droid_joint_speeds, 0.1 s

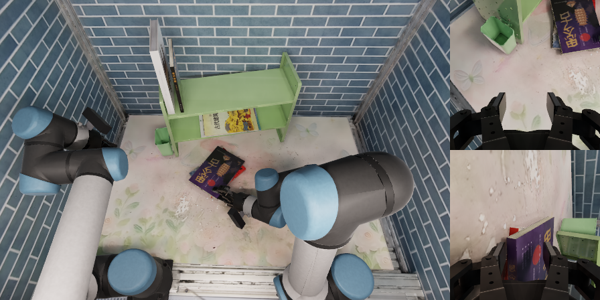R joints -163 -74 136 -27 -305 -291, 316 79 36, 48 74 -47, 26 39 89, 43. L joints -175 -120 126 -114 -107 45, 338 400 306, 33 -26 -91, -67 -74 -3, 47. Camera -113 29 1000, 55 3 -83, 2 -100 -2

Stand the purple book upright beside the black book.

[-0.01, -0.01, 0.01, 0.01, -0.01, -0.01, 0.49, 0.00, 0.00, 0.00, 0.00, 0.00, 0.00, 0.44]
